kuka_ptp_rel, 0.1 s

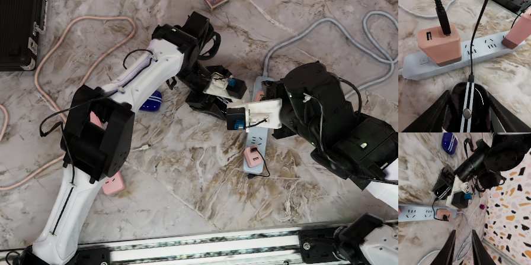R joints 33 69 54 -32 7 -67, 295 -140 185, 64 27 -72, 74 3 67, 27. L joints -36 150 123 -62 48 87, 331 -81 14, -42 -62 -66, -84 55 2, 59. Camera 73 13 813, 24 -3 -97, -9 -100 1

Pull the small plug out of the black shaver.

R: PTP_REL {A1 1.38, A2 1.64, A3 0.47, A4 1.18, A5 0.96, A6 0.95}
R: GRIP(27.8)
L: PTP_REL {A1 1.61, A2 -1.96, A3 -3.32, A4 0.90, A5 2.58, A6 0.40}
L: GRIP(18.3)
